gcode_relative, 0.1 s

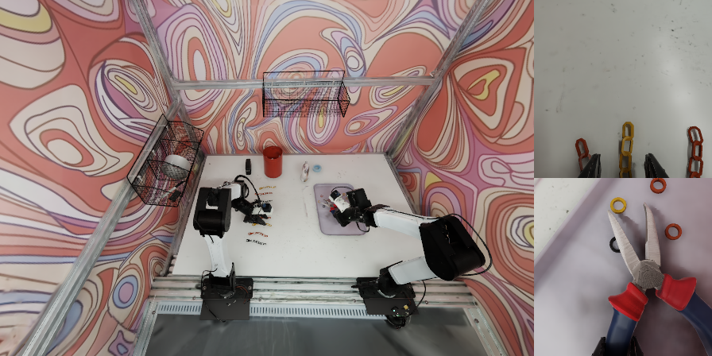R 299 -179 30, 44 29 -85, 55 -83 1, 17. L 279 160 30, -18 -68 -71, -96 26 0, 31. Camera -154 115 880, 63 3 -78, 0 -100 -4

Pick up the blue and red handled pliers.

T1 G91 G1 X0.0 Y0.0 Z0.0 A0.2 B0.0 C-0.3 S2.6
T2 G91 G1 X0.0 Y0.0 Z0.0 A0.0 B0.0 C0.0 S30.4
